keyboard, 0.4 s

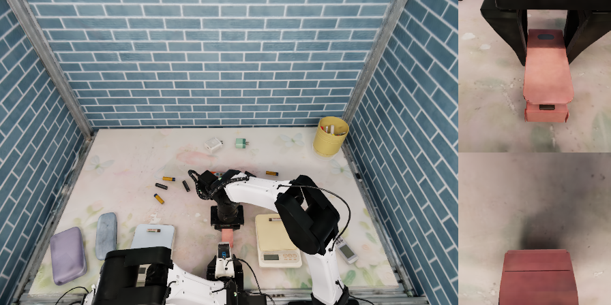R 0 827 398, 1 100 -1, 100 -1 3, 35. L -7 824 296, -2 46 89, 100 -2 4, 52. Camera 866, 1 75 66, 100 -1 0

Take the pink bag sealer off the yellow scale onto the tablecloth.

R> f1 s1 x4 L> d1 f1 x1
